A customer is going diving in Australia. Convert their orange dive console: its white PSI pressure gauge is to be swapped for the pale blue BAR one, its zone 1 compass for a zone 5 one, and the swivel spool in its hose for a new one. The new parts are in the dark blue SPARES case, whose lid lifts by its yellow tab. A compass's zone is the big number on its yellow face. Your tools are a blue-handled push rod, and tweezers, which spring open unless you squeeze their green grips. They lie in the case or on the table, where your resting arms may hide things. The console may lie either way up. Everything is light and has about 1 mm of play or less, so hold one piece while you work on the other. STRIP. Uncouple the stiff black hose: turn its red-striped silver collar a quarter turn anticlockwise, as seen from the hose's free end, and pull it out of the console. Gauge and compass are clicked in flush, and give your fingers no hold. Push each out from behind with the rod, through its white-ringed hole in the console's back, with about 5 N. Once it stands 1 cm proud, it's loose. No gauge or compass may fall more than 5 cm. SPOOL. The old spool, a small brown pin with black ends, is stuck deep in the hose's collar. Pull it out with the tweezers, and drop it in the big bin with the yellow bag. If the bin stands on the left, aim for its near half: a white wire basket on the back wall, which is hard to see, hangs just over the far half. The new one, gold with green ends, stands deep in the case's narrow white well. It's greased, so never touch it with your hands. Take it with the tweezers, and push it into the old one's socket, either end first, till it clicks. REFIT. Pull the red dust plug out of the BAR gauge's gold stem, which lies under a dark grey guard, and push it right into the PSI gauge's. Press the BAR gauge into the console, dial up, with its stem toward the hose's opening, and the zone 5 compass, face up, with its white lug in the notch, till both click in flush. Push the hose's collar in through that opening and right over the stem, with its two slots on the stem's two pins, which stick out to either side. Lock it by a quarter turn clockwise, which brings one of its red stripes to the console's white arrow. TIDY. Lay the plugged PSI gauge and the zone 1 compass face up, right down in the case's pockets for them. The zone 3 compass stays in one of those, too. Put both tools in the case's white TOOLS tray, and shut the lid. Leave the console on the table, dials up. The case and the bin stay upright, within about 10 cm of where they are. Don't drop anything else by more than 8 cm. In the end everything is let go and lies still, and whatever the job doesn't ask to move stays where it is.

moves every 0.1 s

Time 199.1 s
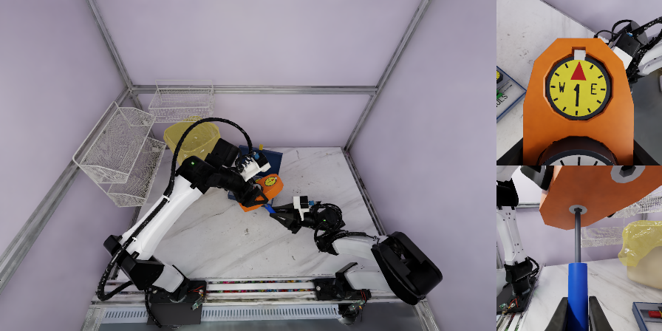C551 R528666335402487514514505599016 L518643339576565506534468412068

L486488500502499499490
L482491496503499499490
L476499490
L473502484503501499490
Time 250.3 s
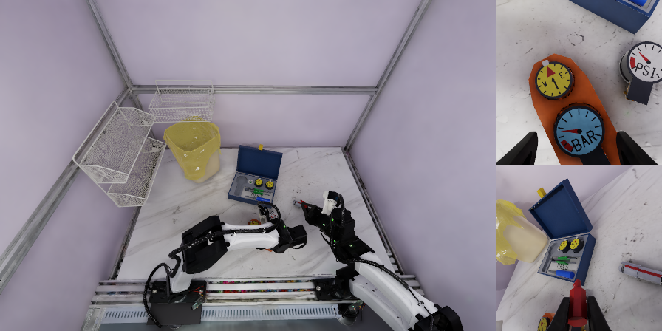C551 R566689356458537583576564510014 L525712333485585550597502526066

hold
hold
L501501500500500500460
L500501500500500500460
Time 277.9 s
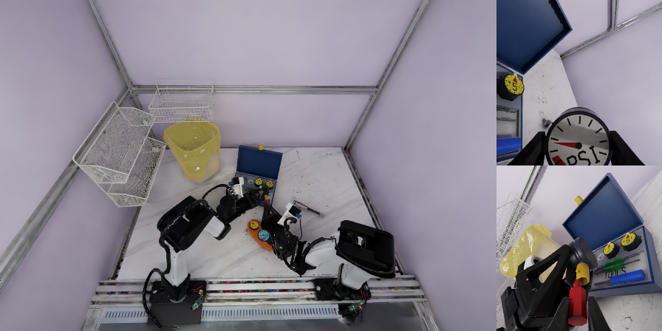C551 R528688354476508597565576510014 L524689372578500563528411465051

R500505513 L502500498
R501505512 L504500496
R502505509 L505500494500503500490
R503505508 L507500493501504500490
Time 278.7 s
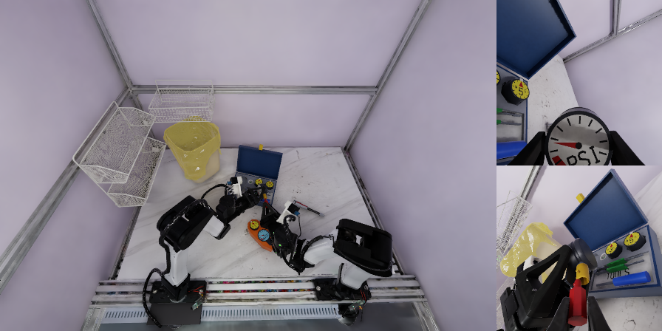C551 R527688355474508596564576511014 L523689373576500565529411466051

R504504506499503498490 L507499493501505500490
R504504506499503498490 L507499493501505500490
R504504506499503499490 L507499493501505500490
R504504506499503499490 L507500493501505500490
R504504506499503499490 L507500492501505500490
R504504506499503498490 L507499493501505500490
R504504506499503498490 L507500493501505500490
R503504503499503498490 L507500493501505500490
R503505500499503499490 L507499493501505500490
R503505498499503499490 L507499493501505500490
R503505495499503498490 L507500493501505500490
R503505496 L506500493501504500490
R502505497 L505499495501503500490
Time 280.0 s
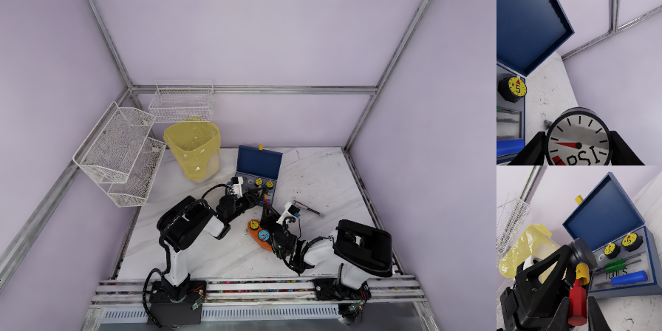C551 R527688354476508597565575510014 L523689372577500563529411465051

R502505499 L504500496
R501505499 L503499497
R501505500 L503500497
R501505500 L503500497
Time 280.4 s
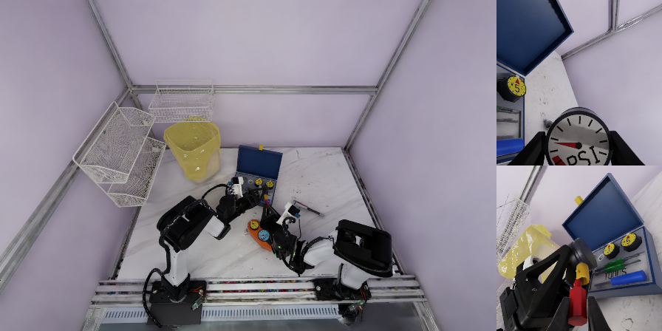C551 R527688354477508597565575509014 L524689372578500563529411465051

R501505500 L502500498
R501505500 L502500498
R501505500 L502500498
R501505500 L502500498
R501505500 L502500498
R501505500 L502500497
R501505500 L502500498
R501505500 L502499498
R502505499 L502500498
R502504499 L502500498
R502504499 L502500498
R502504499 L502499498
R502504499 L502500498
R502504499 L502500498
R502504499 L502500498
R502504500 L502499498
R502504500 L502500498
R502504499 L502500498
R502504499 L502500498
R502504499 L502500498
R502504500 L502500498
R502504500 L502500498
R502504500 L502500498
R502504500 L502499498
R502504501 L502500498
R502504504 L502500498
R501505507 L502500498
R501505510 L502500498
R501505513 L502499498
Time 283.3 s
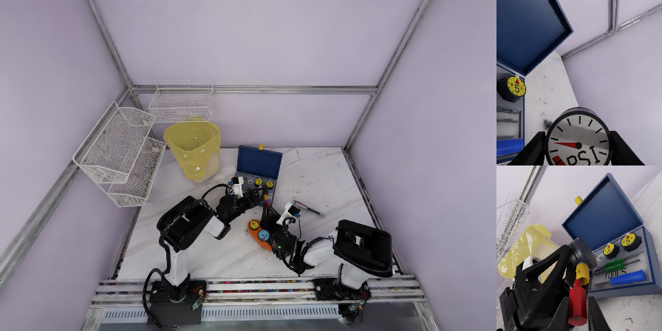C551 R527688354477508597565575509014 L524689372577500563529411464051

R500505515 L502500498
R501504517 L503500497
R502505515 L505500495500503499490
R503505513 L507500493500504499490
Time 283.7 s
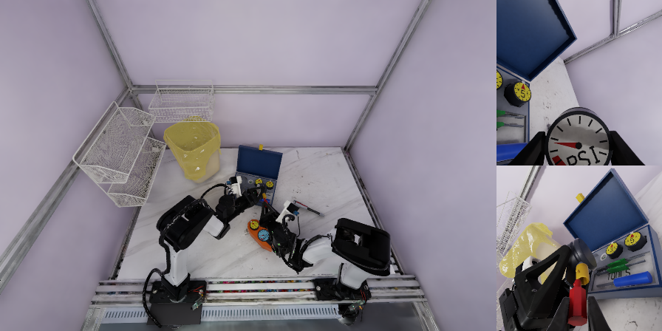C551 R526689356475508596564576510014 L522689374575500566530411465051

R503505511 L508499491500505499490
R504504511 L509499491500505499490
R505503510 L509498491500506499490
R505503510 L509498491500506499490
R505504510499503499490 L509498490500506499490
R505503510499503499490 L509498490500506499490
R505503510499503499490 L509498490500506499490
R505503510499503499490 L509498490500506499490
R505503510499503499490 L509498490500506499490
R505503510499503499490 L509498490500506499490
R505503510499503499490 L509498490500506499490
R505503510499503499490 L509498490500506499490
R506503505499503499490 L509498490500506499490
R507503500499503499490 L509498490500506499490
R507503498 L509498490500506499490
R508503495 L509498490500506499490
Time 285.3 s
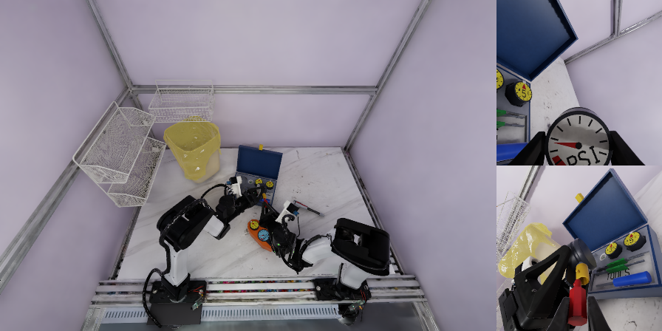C551 R526689356475508597565576510014 L522689374575500566531411466051

R508503493 L508498491500505499490
R508502491 L507498492500505499490
R507502490 L505498494500504499490
R506502492 L503499496
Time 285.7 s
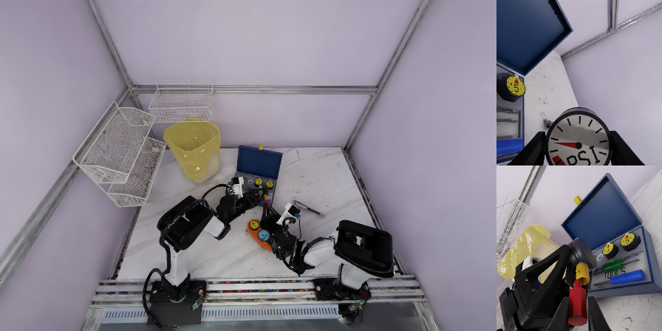C551 R528688354477508597565575509014 L524689372578500562529411464051

R506503495 L501499498
R506504497
R506505497
R505505497
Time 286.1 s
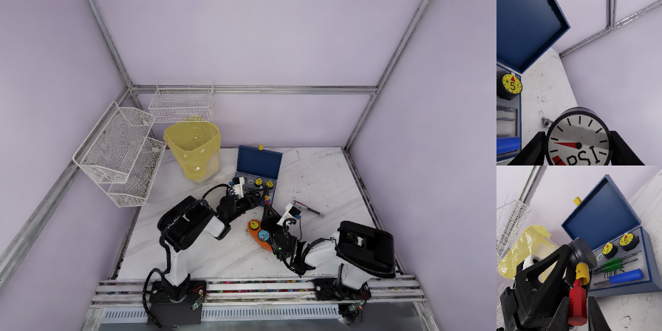C551 R528688353477508597565575509014 L525689371579499561528411463051

R505504498 L499501502
R505505498 L499500502
R505505498 L499500502
R505505498 L498500502
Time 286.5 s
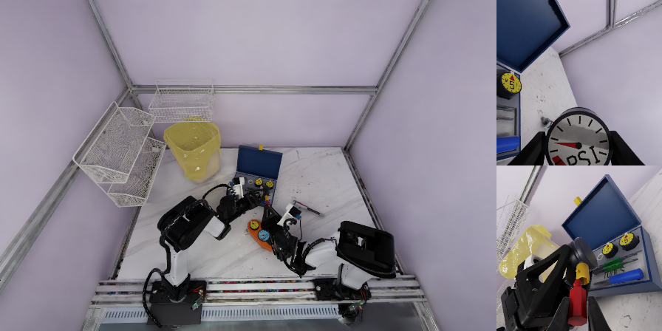C551 R528688353477508597565576509014 L525689371579499561527411463051

R504505499 L498500502
R503504499 L498500503
R503504500 L497500503
R502503500 L497500504
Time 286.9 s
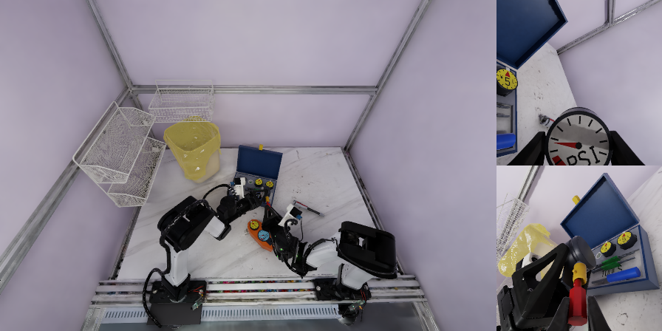C551 R529689353477509597565575508014 L526688369581499558526411463051

L495501506500496500490
R498500498 L491501511500493500490
R497500498 L491501511500493500490
R498500499 L491501511500493500490
L491501510500494500490
L493501509500495500490
L494501508500495500490
R498499503 L494500507500495500490
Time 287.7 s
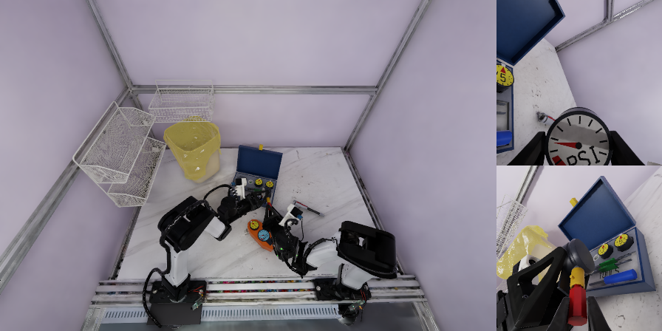C551 R530689353478509597565575508014 L527688369581499558526411463051

R498500507 L495500506500496500490
R498499506 L497501504
R498499508
R498499510 L502501498
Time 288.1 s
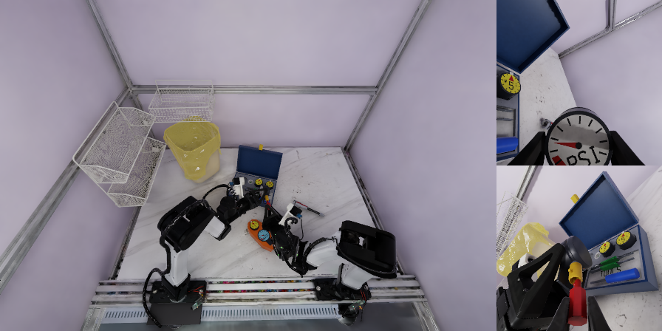C551 R529690354476510596565575509014 L525688371578499562527411464051

R498499510 L502501498
R499498511 L503501497
R499499512 L504501496
R500499511 L504501496
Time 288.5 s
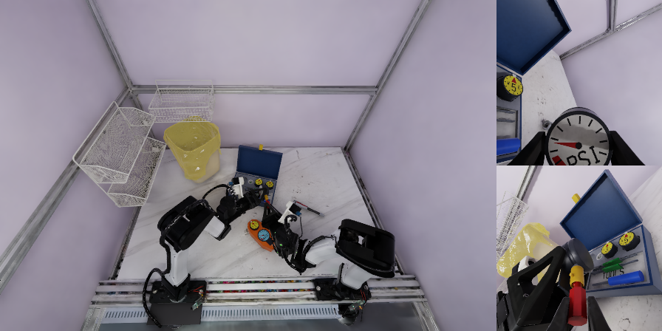C551 R528689356475510596564576509014 L524688372578499563528411464051

R500500509 L504501496
R501500506 L503501497
R501500506 L503500497
R501499506 L502500497
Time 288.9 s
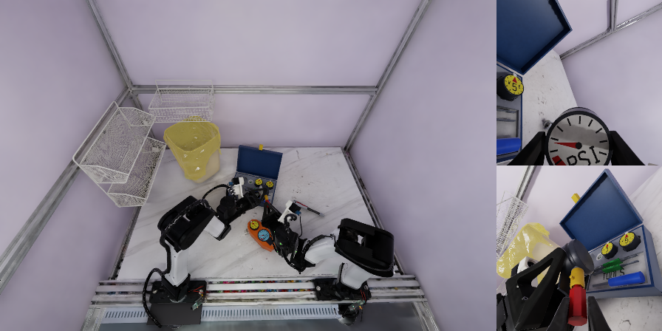C551 R528690356475510596565576509014 L524689372578499563528411464051

R501499506 L502500498
R501499505 L502499498
R501499503
R502499502 L502500498
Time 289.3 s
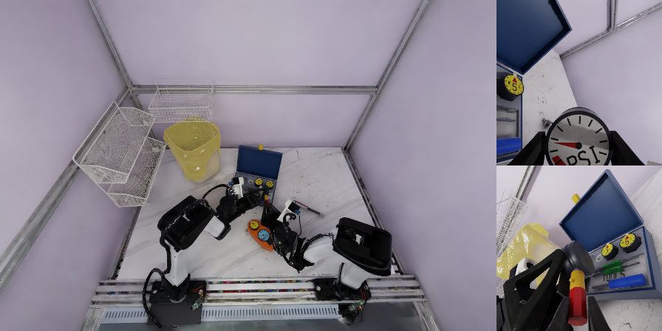C551 R528690357475510596565575509014 L524689372578499562528411464051

R502499502 L502500498
R502499501 L502500498
R502499501 L502500498
R502499501 L502500498
R502499501 L502500498
R502499501 L502500498
R502499501 L502499498
R502499501 L502499498
R502499501501501500527 L502500498
R502499501501501500527 L502500498
R501499501500500500521
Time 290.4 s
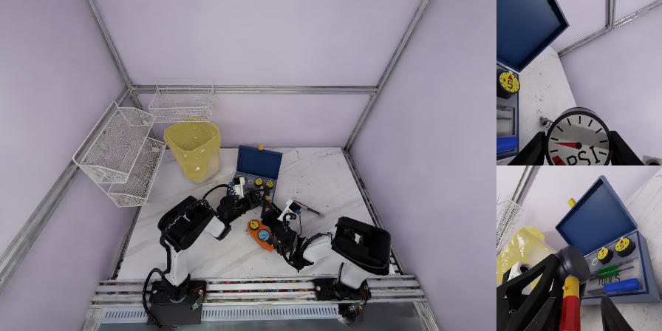C551 R530690358479510597567574507039 L525688371579499561527411463051

R495497497500497501500 L497501502
R495497497500497501500 L498501502
R495497497500497501500 L498501502
R496497497500497501500 L498501502
R496497497500497501500 L498501502
R498497486 L498500502
R500498476 L498501502
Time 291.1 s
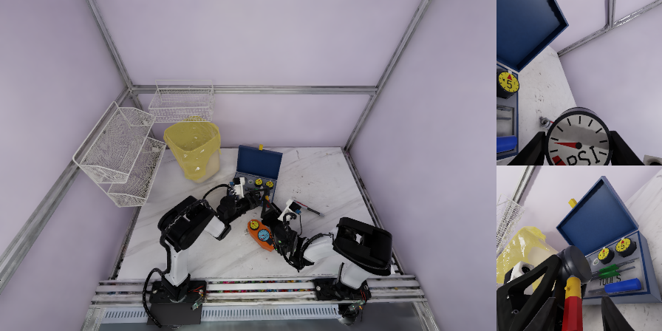C551 R529689357478509597566575508040 L526688370580499560526411463051

R503500467 L498501502
R508506464 L496501504
R511509476499503498500 L491503512500498508490
R512510488499504498500 L486505519501500515490
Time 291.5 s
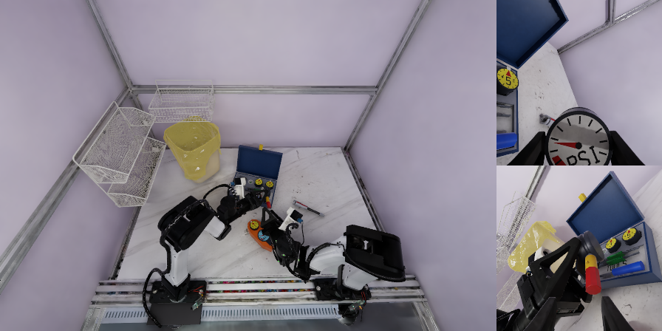C551 R528687348474508596564576511040 L526690370581502559529412463051

R511510496499504498500 L484505523502502521490
R509510497499503498500 L483499526504503523490
R507510497499502498500 L485501523504505525490
R506509497 L486507519503506527490
